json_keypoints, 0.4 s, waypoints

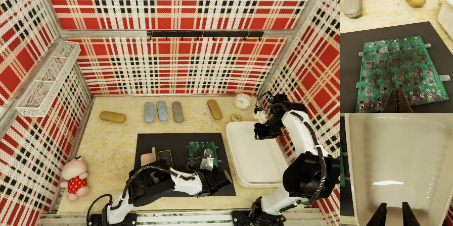R 314 -361 174, 16 2 -99, 9 -100 0, 20. L 247 -111 49, 85 -14 -52, -18 -98 -4, 4. Camera -128 80 895, 64 -3 -77, -2 -100 1
{"right": {"points": [294.9, -362.7, 292.8, 311.9, -341.1, 174.4, 315.6, -380.4, 174.3]}, "left": {"points": [145.7, -94.1, 111.2, 245.1, -122.4, 49.0, 249.4, -99.3, 49.8]}}

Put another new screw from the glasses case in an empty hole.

{"right": {"points": [294.7, -362.8, 292.8, 311.9, -340.7, 174.4, 315.7, -380.4, 174.3]}, "left": {"points": [139.6, -95.0, 99.4, 242.0, -121.0, 41.7, 245.3, -101.3, 42.1]}}
